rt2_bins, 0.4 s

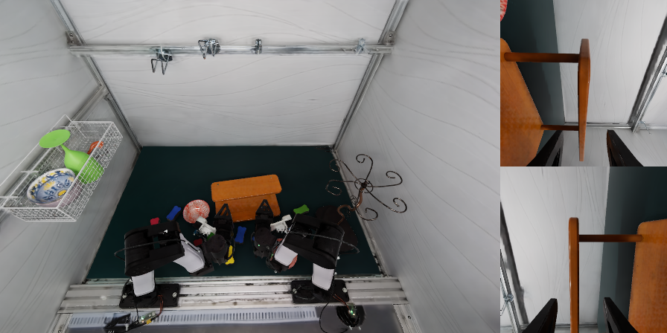R 287 -118 133, 99 -12 -1, -1 0 -100, 42. L 267 36 143, 100 -7 1, 0 5 100, 41. Camera -131 -45 879, 64 -2 -76, -2 -100 1

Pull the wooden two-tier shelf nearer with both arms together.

0 126 130 127 128 128 129 136 126 127 128 130 128 127 135
